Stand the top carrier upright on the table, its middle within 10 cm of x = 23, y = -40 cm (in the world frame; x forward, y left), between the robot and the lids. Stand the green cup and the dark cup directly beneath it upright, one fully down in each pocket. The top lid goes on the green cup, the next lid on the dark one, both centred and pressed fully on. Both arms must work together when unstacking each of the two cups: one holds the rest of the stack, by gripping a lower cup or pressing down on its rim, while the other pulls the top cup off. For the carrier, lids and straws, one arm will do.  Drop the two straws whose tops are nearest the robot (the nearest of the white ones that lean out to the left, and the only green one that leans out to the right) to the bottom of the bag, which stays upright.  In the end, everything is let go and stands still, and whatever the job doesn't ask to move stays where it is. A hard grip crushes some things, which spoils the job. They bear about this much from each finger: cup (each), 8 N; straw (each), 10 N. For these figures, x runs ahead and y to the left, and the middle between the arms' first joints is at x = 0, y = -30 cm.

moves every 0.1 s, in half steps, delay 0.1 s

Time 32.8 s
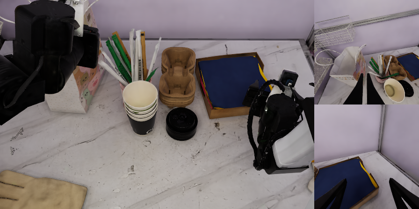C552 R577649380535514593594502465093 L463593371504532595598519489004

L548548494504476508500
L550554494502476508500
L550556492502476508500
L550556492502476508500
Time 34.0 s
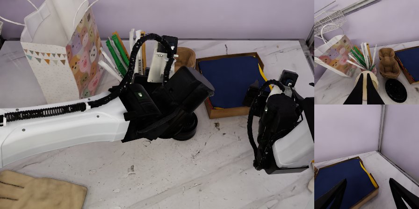C552 R577649380535514593594502465093 L494618366481530593595531509004

L510524490503486514500
L514524491503488514500
L512528489501490514500
L508526490501490514500
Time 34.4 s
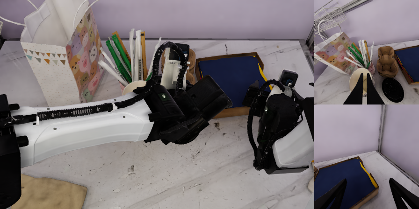C552 R577649380535514593594502465093 L499623365476530592594532514004

L506518492501492514500
L504516492501492514500
L502516492501494514500
L504516492501494516500
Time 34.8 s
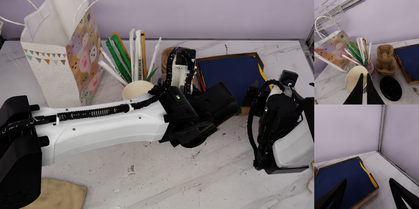C552 R577649380535514593594502465093 L501625364473530591593533516004

L502516492501494516500
L500512494503494516500
L494510494503496514500
L492506494503496514500
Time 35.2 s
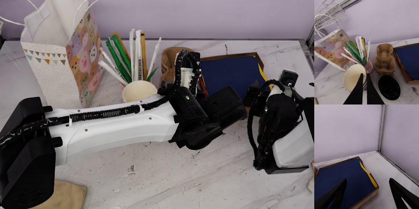C552 R577649380535514593594502465093 L502626364472530591593534517004

L494504496503498514500
L494504496503498514500
L494504496503498514500
L496504496501498512500
